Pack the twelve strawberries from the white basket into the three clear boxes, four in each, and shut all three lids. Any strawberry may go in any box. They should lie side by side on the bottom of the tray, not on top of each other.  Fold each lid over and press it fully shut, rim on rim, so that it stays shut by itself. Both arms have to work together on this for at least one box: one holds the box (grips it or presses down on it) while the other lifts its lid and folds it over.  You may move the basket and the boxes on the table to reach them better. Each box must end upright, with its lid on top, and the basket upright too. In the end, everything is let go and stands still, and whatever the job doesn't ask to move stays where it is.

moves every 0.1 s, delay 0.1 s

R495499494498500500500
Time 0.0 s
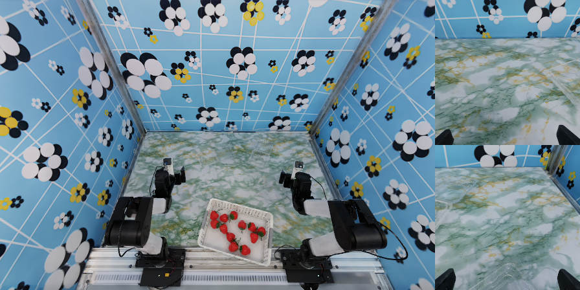C551 R598708374520544588598493481093 L442704378503536593600496498094

R491498489496501501500
R478494472491502502500
R470493457485503503500
R459493437477506504463
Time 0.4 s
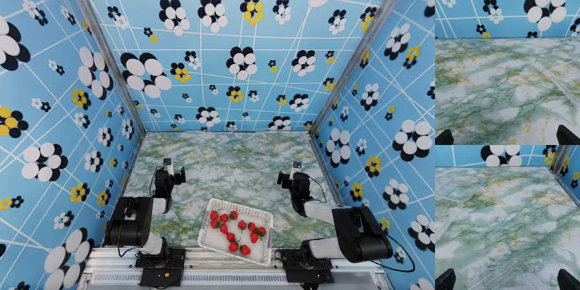C551 R592705371517546587599495484093 L442704378503536593600496498094

R456498424470509504463
R456500414464511503480
R462504406461514500500
R466504399460516497500
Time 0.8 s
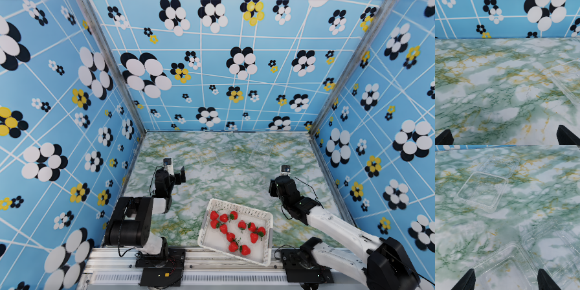C551 R570698353507563577599502490057 L442704378503536593600496498094

R467500396461517495500
R469504397462518494500
R474509401464520493500
R480517410467520493500
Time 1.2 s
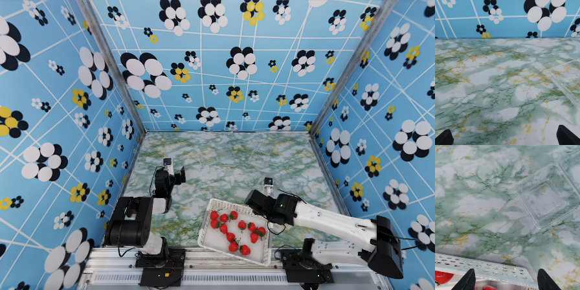C551 R547697324505587549599501488057 L442704378503536593600496498094

R480520418470518494500
R486517437477515495500
R489514452482512495500
R498507472489509495500
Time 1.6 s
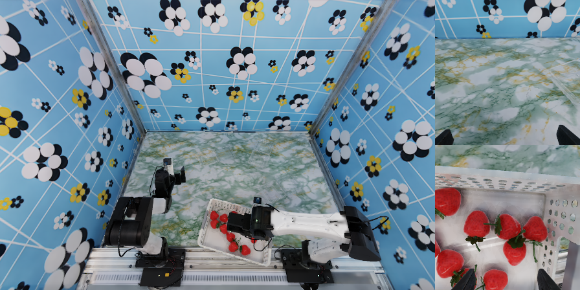C551 R536705300511597519597494477057 L442704378503536593600496498094

R505502485494506495500
R509498493497504495500
R510497496499503495500
R510497497499502494500
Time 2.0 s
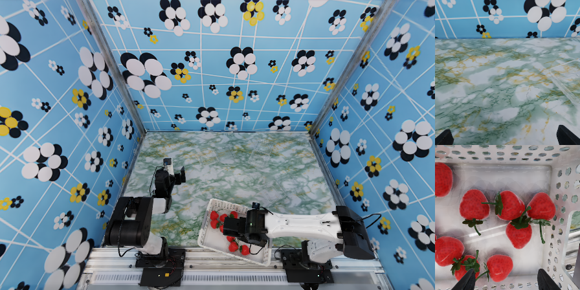C551 R535706296511598514596493473057 L442704378503536593600496498094

R510497498499501494500
R509497498500500494500
R508498499500500495500
R506500499500500496500
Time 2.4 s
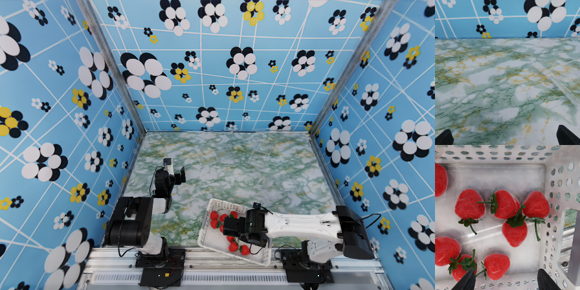C551 R536705296514598513596490472057 L442704378503536593600496498094

R504500500
hold
hold
hold
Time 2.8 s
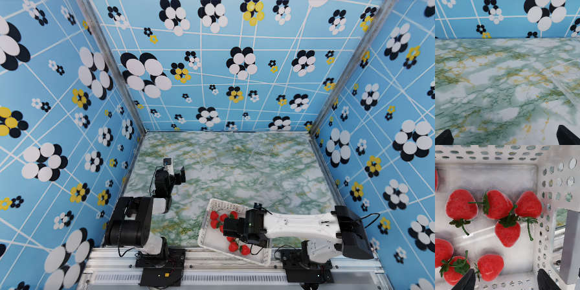C551 R537705295517598513595487472057 L442704378503536593600496498094

R499500501
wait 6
R500506502
R502513502
R505528504
R510542505
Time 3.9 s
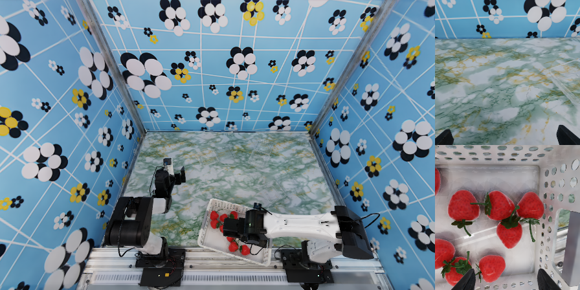C551 R537706296516598513595488472057 L442704378503536593600496498094

R511548507499501500500
R507547508
R501536508500501504500
R497527506500500504500
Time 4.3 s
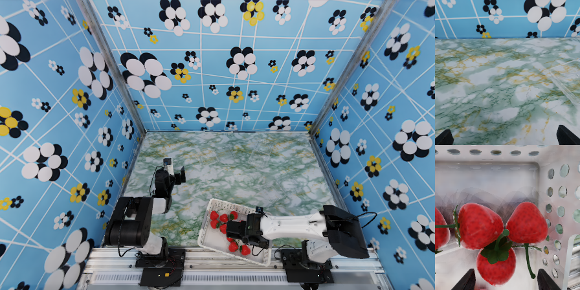C551 R543721297520597512594484471057 L442704378503536593600496498094

R495516504500499504500
R497510503
R501506502499499501472
R503505501499500500472
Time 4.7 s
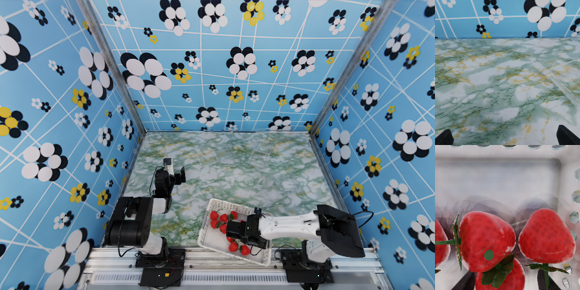C551 R541724298517598513595487471050 L442704378503536593600496498094

R504499500499500500486
R504494500499500500494
R502473499499500500495
R501451498499500500495
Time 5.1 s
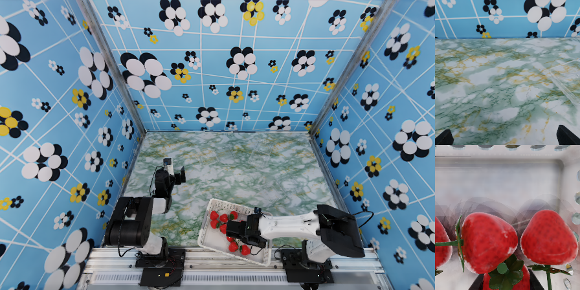C551 R541723298517598513595487471034 L442704378503536593600496498094

R499439498499500500505 L505499495498500499500
R502438496 L510499489495499499500
R511459495498500496500 L524497474488498496500
R515476494498500494500 L534495460483495495500
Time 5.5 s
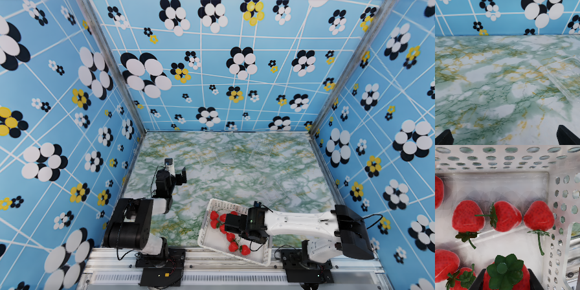C551 R536707299513598514595492471034 L445703376505538592600495497094

R519485500497498495500 L546499442473492493463
R518486507497496498500 L550506430465488493463
R526480525496489501500 L549510422458484494480
R534474539494484503500 L543514416455480497500
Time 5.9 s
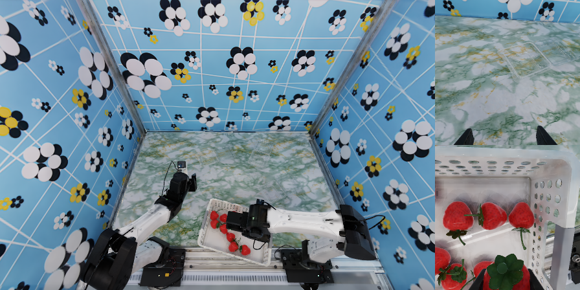C551 R541703300517598512595487473034 L468697361513554583599485494057

R547475555492474503500 L536516411454476501500
R554479563490466503500 L532516409454474504500
R554497567489459504500 L530513410456473507500
R550512568489454507500 L530508411459473507500
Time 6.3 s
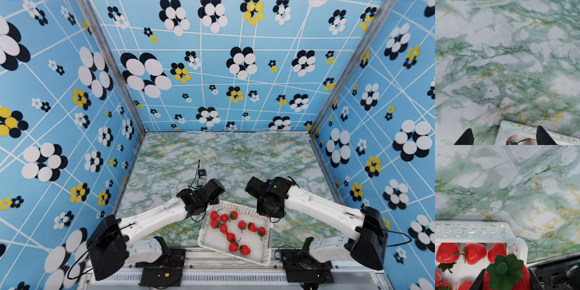C551 R557697320513599508598488484034 L492698336511583554598481510057

R540524565491453509500 L528515418463475507500
R532531565493454511500 L525524425466477507500
R520526556497460512500 L514525442473481508500
R510517548501466512500 L508520456479484507500
